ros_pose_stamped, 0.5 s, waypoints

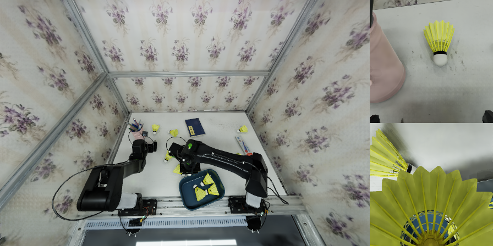R 152 19 123, -4 -1 -100, 4 -100 1, 27. L 380 300 78, 88 2 -47, -2 -100 -9, 89. Camera -58 53 791, 65 -2 -76, -2 -100 1
right_pose: {position: {x: 0.1518, y: 0.0185, z: 0.1233}, orientation: {x: 1.000, y: 0.021, z: -0.020, w: 0.004}}
right_gripper: {position: 0.0270}
left_pose: {position: {x: 0.3796, y: 0.2998, z: 0.0775}, orientation: {x: -0.856, y: 0.035, z: -0.514, w: 0.034}}
left_gripper: {position: 0.0894}

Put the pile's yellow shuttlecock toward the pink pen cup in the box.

right_pose: {position: {x: 0.0739, y: 0.0177, z: 0.1138}, orientation: {x: 0.998, y: 0.069, z: -0.005, w: 0.001}}
right_gripper: {position: 0.0160}
left_pose: {position: {x: 0.3797, y: 0.2998, z: 0.0777}, orientation: {x: -0.856, y: 0.035, z: -0.514, w: 0.034}}
